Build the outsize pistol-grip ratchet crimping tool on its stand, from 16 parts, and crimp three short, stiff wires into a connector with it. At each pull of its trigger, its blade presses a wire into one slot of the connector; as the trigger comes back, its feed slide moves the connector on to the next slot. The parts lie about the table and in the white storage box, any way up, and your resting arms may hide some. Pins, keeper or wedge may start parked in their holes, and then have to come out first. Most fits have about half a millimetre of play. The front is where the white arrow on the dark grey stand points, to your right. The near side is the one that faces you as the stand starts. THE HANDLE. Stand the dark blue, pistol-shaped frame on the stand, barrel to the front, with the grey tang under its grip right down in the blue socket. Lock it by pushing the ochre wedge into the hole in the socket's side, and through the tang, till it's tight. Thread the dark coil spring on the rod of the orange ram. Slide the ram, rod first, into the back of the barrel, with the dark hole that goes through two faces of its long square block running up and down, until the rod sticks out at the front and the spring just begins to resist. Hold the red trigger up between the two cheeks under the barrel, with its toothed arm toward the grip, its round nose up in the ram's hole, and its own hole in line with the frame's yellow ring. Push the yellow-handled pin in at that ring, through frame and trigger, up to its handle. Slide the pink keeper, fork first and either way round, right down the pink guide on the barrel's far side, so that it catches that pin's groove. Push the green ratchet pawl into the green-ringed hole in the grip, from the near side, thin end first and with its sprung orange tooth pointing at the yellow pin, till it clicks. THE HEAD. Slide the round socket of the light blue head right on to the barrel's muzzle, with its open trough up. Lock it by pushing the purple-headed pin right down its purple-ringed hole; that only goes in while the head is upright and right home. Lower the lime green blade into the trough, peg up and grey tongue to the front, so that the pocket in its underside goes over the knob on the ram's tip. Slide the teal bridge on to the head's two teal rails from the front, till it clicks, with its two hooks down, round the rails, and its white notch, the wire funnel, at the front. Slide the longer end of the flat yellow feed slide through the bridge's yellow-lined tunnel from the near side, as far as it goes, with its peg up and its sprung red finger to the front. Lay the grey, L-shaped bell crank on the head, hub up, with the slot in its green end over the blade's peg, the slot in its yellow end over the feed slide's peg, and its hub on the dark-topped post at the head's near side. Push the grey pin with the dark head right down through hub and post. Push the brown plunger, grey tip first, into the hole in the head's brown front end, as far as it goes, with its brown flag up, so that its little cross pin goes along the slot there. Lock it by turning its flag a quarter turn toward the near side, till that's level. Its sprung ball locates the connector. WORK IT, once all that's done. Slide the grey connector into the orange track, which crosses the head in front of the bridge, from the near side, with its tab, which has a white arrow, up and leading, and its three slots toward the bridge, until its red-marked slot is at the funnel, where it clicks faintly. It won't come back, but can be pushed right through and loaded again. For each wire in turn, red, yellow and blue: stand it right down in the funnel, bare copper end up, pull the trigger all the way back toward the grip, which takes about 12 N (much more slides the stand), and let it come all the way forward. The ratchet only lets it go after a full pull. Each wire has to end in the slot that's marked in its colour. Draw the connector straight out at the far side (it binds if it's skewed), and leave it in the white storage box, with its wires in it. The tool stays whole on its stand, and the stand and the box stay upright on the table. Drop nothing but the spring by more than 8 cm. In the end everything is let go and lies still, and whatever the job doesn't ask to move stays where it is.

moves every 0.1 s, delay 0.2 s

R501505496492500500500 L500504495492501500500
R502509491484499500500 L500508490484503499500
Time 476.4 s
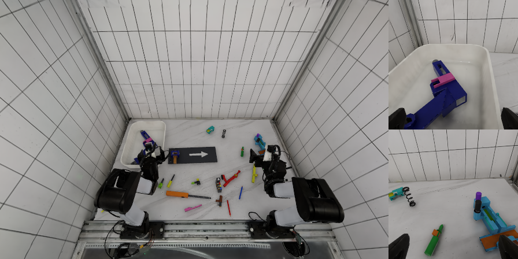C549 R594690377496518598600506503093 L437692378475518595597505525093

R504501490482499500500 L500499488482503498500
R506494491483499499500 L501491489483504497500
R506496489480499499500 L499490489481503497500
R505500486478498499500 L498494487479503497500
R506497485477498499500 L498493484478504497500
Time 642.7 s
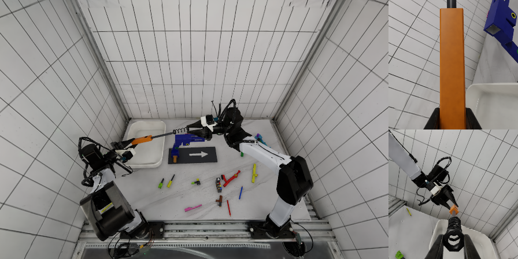C549 R493629362401497490491462592020 L427659368565507576535585462022

R499499500
hold
R498498500
R498498499
R498497499
R499497498
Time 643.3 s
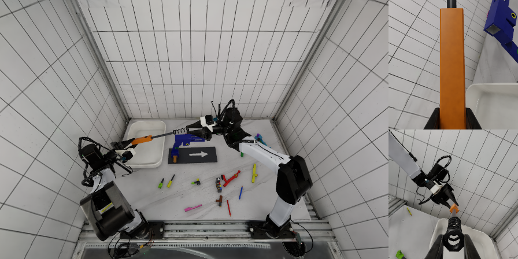C549 R492630363401497489491463592020 L427659368565507576535585462022

R498498499
R497498500
R495499500
R495500501
R495498501
R495498501
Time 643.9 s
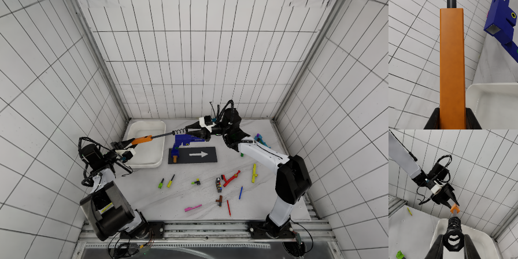C549 R491631362401497489491463593020 L427659368565507576535586462022

R494498501
R494496501
R496495500
R497494500
R497495500
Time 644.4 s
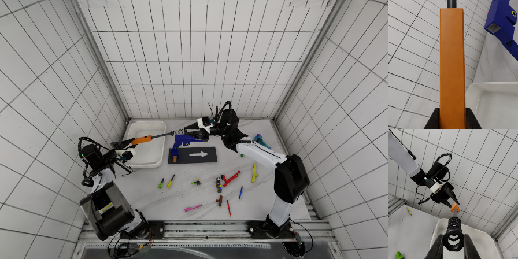C549 R490632363401497490492463593020 L426659368565507576535586462022

R497495499
R497494499
R498495499
R500496499
R501496500
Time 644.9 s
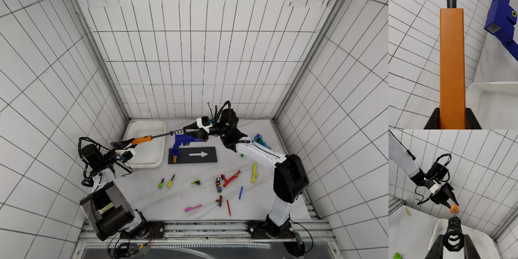C549 R489632363401497490491463592020 L426659368565507576535585462022

R501497500
R501497500
R501498499
R501498500
hold
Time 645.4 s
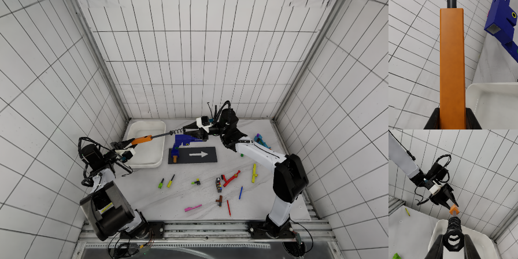C549 R489631363401497490491462592020 L426659368565507576536585462022

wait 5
R491503501
R482506504501501501490
R474510505
R472512504
R478509504501503502490
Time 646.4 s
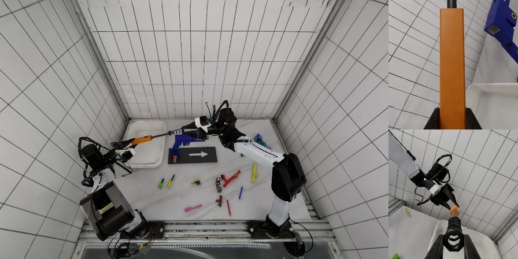C549 R484633363401497488490463592020 L427659368565507576536585462022

R483506503501502502490
R486504503
R486504503
R487504502
R488504502
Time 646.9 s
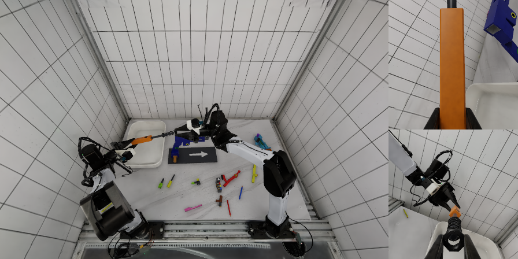C549 R478636364401497488490463592020 L427659368565507576535585462022

R490503502
R491502502
R492502501
R492502501
R491503500
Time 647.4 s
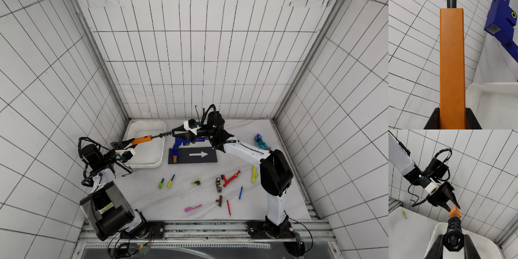C549 R476637364401497488490463592020 L426659368565507576536585462022

R490503500
R490503500
R491502500
R495501500
R496501501
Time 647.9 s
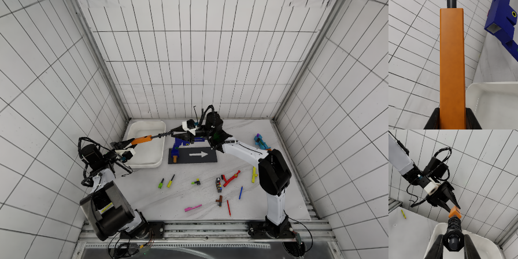C549 R474638364401497488490463592020 L426659368565507576536585462022

R496500501
R496500501
R497500500
R498500500
R498500500
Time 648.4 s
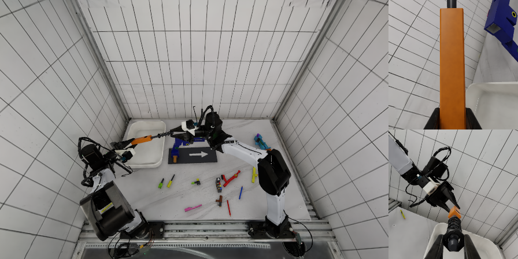C549 R474638364401496489491462592020 L426659368565507576536585462022

R498500500
hold
hold
hold
hold
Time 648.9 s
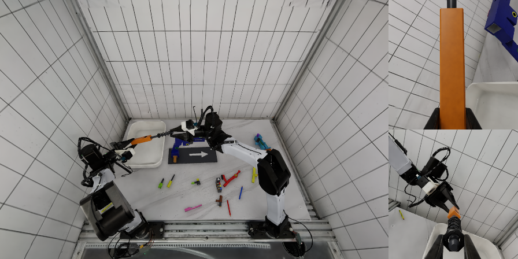C549 R473638364401496489492462592021 L426659368564507576536585462022

hold
R501500500
R501500500500500500522
R501500500500500500522
R501501500500499500519
R503504501
R505505503498499498500
R504505502498499498500
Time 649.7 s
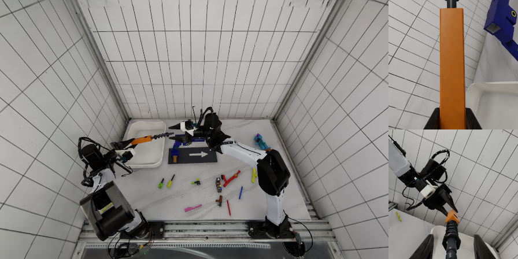C549 R472637364401494490493460591042 L426659368565507576535586463022

R503505500498498498500
R503505500498498498500
R502504501498499498500
R501504501
R500502501
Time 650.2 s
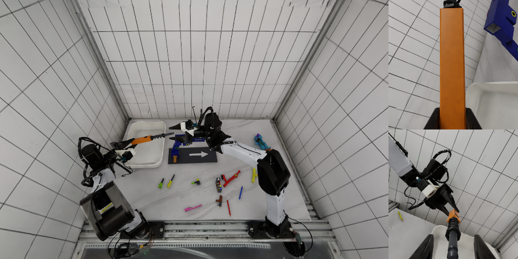C549 R473637363401495488491461592042 L426659368565507576535586463022

hold
hold
hold
hold
hold
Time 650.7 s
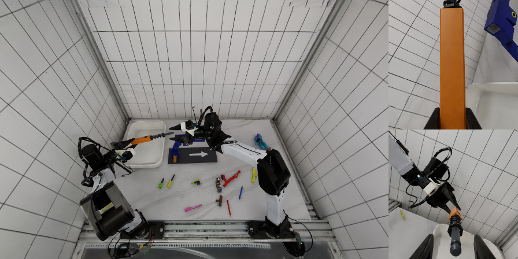C549 R474639364401496489491462592042 L426659368565507576536585462022

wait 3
R511498500
R521498501501499501500
R530500502501500500500
R534498500
R538491500497505499500 L495502505505497506490
R541487501493509497500 L489505510510495512490
R532486499494508497500 L488505511510495512490
R533490502491510496500 L484512514511493513490
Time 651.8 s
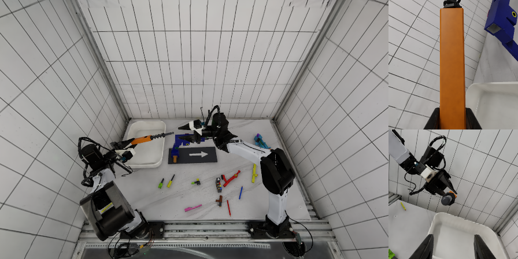C549 R487642370400500496496468595042 L426659369564506577531589467022

R535498506488512494500 L481515516513491514490
R535504507487512493500 L481515516512491514490
R539502509487514493500 L479515518514490516490
R541501508486515493500 L477513519515489518490
R537503505487513493500 L478514517514489516490
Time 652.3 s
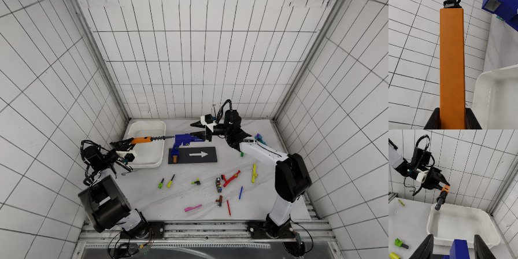C549 R500641375401507510508480598042 L421664373559505581520596480022

R539503506487514493500 L477518518513488516490
R539505506486513493500 L476519518513488516490
R538505505487513493500 L475519519513488515490
R533501503490511494500 L486515515510490511490
R526496501493509496500 L495509510507492508490
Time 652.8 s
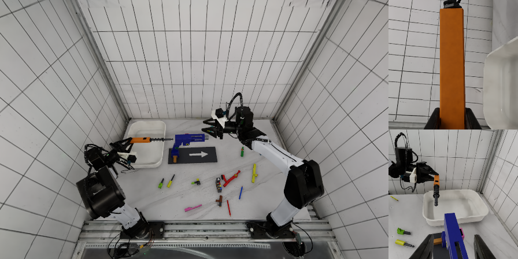C549 R514642380404517524523493597042 L416671378552503585507600493022

R521491499497507497500 L501503506505494506490
R517486499499506498500 L503503506504495504490
R515483498501505499500 L501503506503495503490
R512482497502504499500 L500504505502495503490
R511483496503503499500 L499504505501495502490
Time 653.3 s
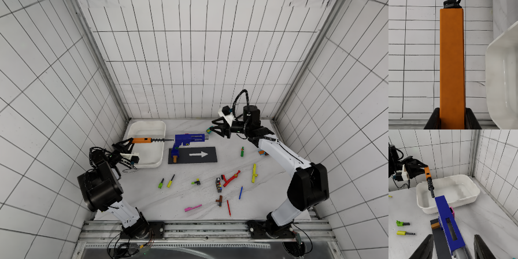C549 R522645383409525531533502594042 L417673380549501587501600498022

R511483496503503499500 L499505505501495502490
R511483496504503500500 L500505505501496502490
R510482496504503500500 L500504505501496502490
R507483495505501500500 L500504504501497502490
R504484494504500500500 L499504503501497502490
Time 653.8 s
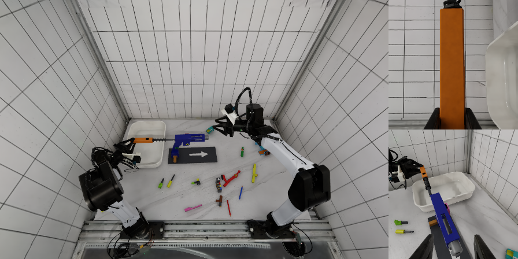C549 R526644385410527535537503593042 L418674381547501588501600498022

R502484493505500500500 L499503503501497501490
R501485493505500501500 L499503502501497501490
R501485493505500501500 L499503502
R501485493505500501500 L498503502
R501487493504500501500 L497502502
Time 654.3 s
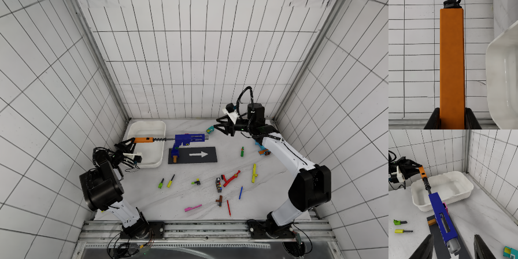C549 R527643385411527536538503593042 L419674381547501589500600499022

R500492496503500500500 L497502502
L498502501
R499503501 L499501501
R500504501
R500504501
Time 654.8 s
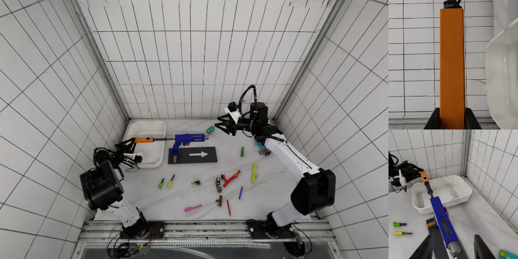C549 R527639383411525537538499593042 L418674381545501589499600499022

R499504501
R499503501
R500503501
R500503501
R500503501
R499503501
R500503501 L502500501
R500503501 L504499502
R500503501 L507499502
R499503500 L508499502
R499503500 L506498501
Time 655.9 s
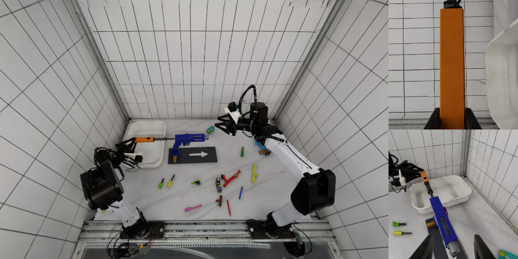C549 R527639383411525537538499592042 L419674382546501589499600499022

R500502500 L503497500
R500502501 L500496499
L499496499
L500495499
L500495499
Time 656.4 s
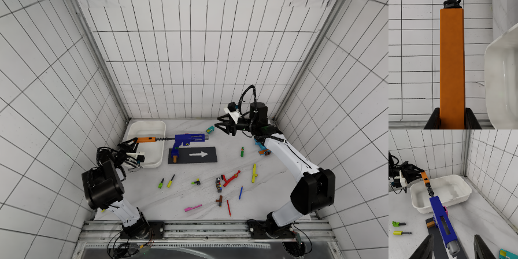C549 R527640384411526537538500592042 L421675382546501589500600498022

L500495499
L500495499
L500496499
L500498499
hold
hold
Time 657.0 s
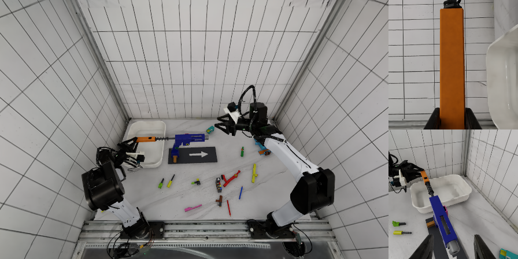C549 R527640384411526537538500592042 L421674382545501589499600500022

hold
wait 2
L502500500
L503500500
L503500500
L502499501
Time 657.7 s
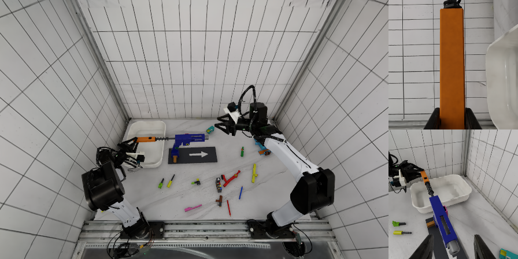C549 R527640384411526537538500592042 L421674382545501589500600499022

L501499501
hold
L501499501
hold
L501499500
hold
L502500500
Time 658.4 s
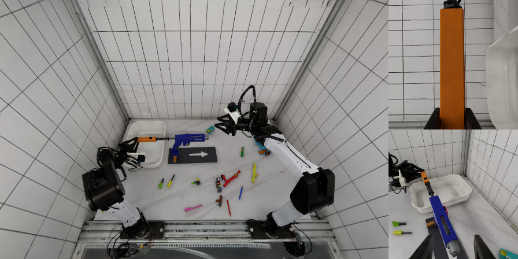C549 R527640384411526537538500592042 L422674382545501589499600499022

L504500500
L504501500
L502501500
hold
hold
hold
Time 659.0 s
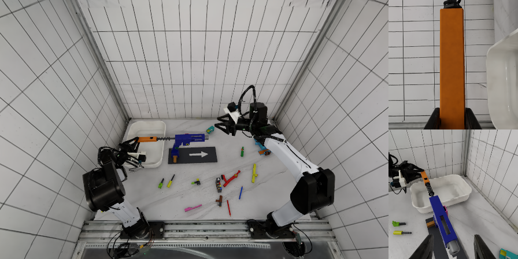C549 R527640384411526537538500592042 L423674382545501589499600499022

L506500500
L511500501
L514500501
L511499501
L508500501501499500490
L505500501
L506499501
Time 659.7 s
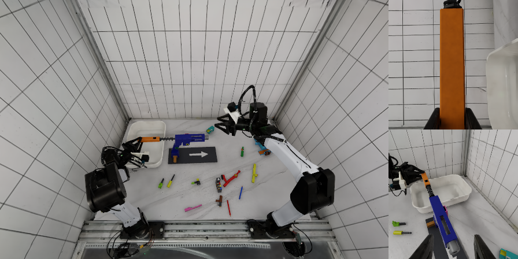C549 R527640384411526537538500592042 L428674383546501589499600499022

L507497501
L507496500
L504496500
L500495500
L499495500
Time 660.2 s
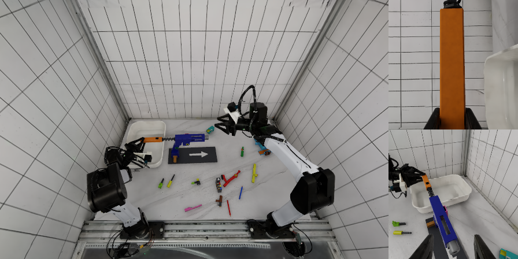C549 R527640384411526537538500592042 L431675383546502589500600498022

L499495500
L500495500
L500496500
L500496500
L500498500
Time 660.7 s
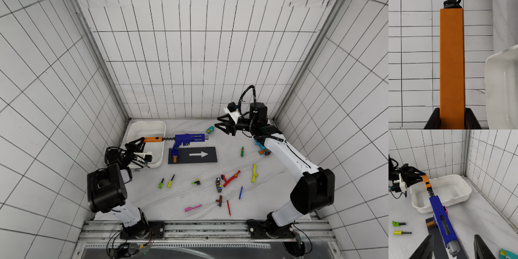C549 R527640384411526537538500592042 L431675383545501589499600499022

hold
hold
hold
hold
hold
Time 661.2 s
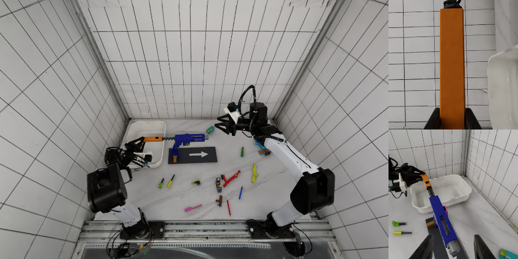C549 R527640384411526537538500592042 L431674383545500589499600500022

L501500500
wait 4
L502501500
L503501500
L503501500
L502501500
L501501501
L501501501
L502500501
hold
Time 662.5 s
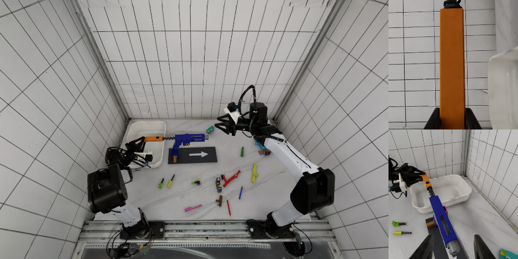C549 R527640384411526537538500592042 L431674383545500589499600500022

L502500500
L502499499
L502500499
L502500498
L502501499
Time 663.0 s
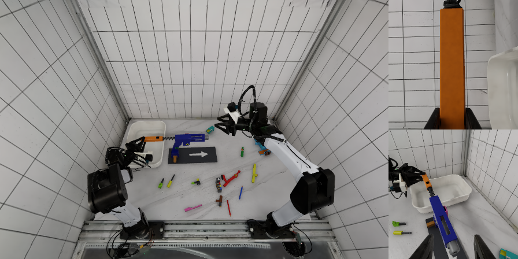C549 R527640384411526537538500592042 L431674383545501589499600500022

L502501499
L502501500
L502501501
L504501501
L505500501
L508500500
L510500500
L509500500
L509500501
L509500501
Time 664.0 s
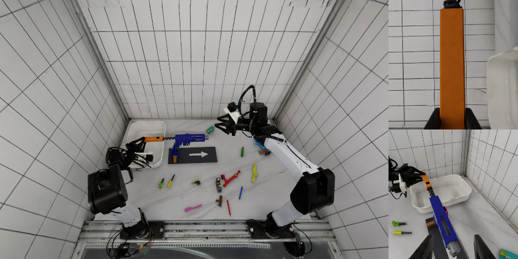C549 R527640384411526537538500592042 L432674383544501590499600499022

L508499501
L508499501
L509499501
L509499501
L508499501
L508499501
L509499501
L509499501
L508499501
L508499501
L504499501501503501490
L500499500501504501490
L500500500501504501490
L497499500501503501490
L495498501501503501490
L494498501501503501490
L491497502501502501490
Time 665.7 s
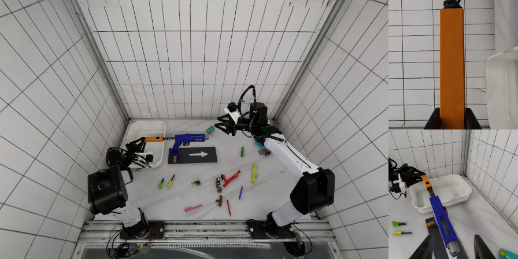C549 R527640384411526537538500592042 L432674382544501590500600499022

L494498503
L497498504
L497499503
L497499503
L497499503
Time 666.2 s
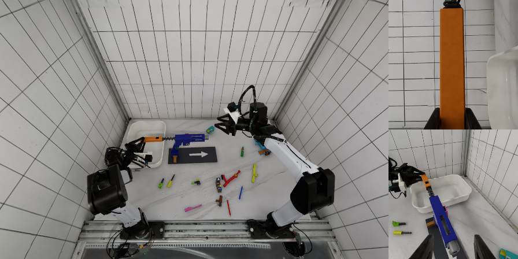C549 R527640384411526537538500592042 L431673382545501589499600500022

L497499503
L497499503
L497499503
L497500503
L498500502
L498501501
L498501500
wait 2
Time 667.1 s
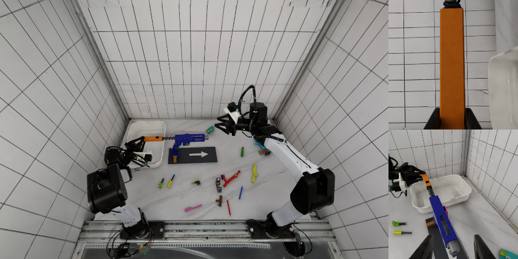C549 R527640384411526537538500592042 L431674383546501589499600500022

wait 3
L501499500
L502499499502500501490
L504500499
L505501498
L505503498
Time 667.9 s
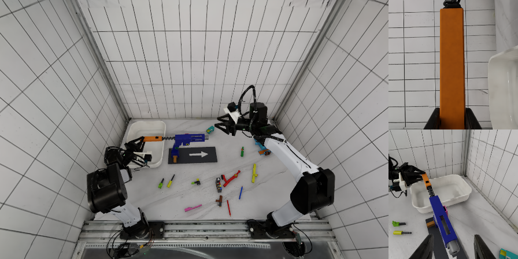C549 R527640384411526537538500592042 L430673383546500589498600501022

L505504499
L505505499
L505505498
L505505497
L505505497
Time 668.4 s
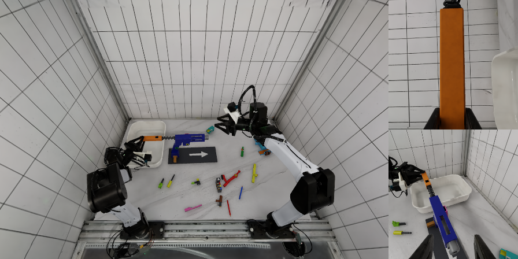C549 R527640384411526537538500592042 L430672383546499589498600503022

L504504498
L504503499
L504503500
L503502500
L502502501499500499490
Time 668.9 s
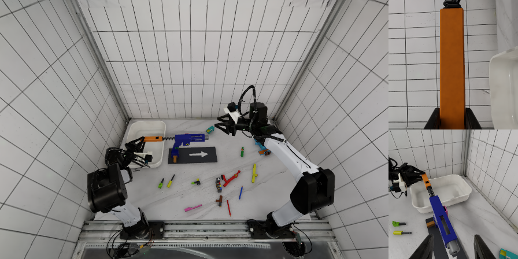C549 R527640384411526537538500592042 L431674383546499589498600502022

L502501501
L502501501
L502500501
L503500501
L504500501
L505500501
L505501500
L504501500
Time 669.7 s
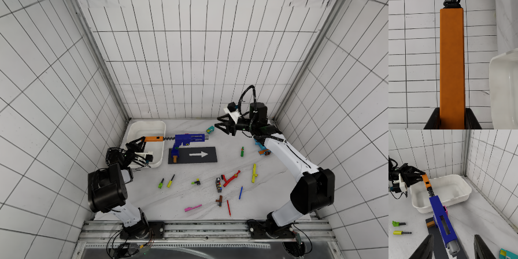C549 R527640384411526537538500592042 L433674383546499589498600502022

L504501499
L503501499
L502501499
hold
hold
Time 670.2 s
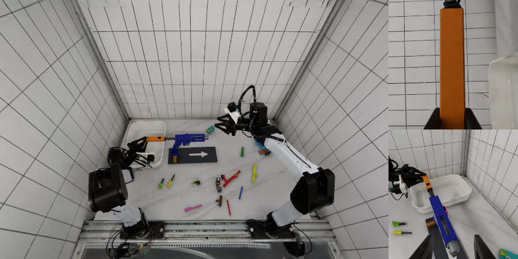C549 R527640384411526537538500592042 L434674383546500589498600501022

hold
hold
hold
L500498499
L500498499
L500498499
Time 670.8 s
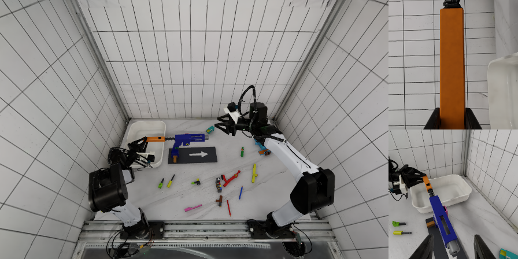C549 R527640384411526537538500592042 L434674383546500589499600501022

L500498499
hold
hold
hold
hold
hold
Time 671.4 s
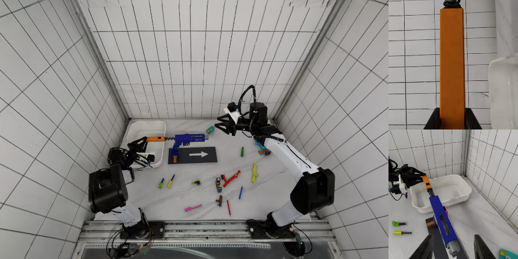C549 R527640384411526537538500593042 L434674383545500589499600501022

L510500502500498500490
L519501504500497500490
L518500504501497500490
L514500504
L511500502501498500490
L511498502
L511497501
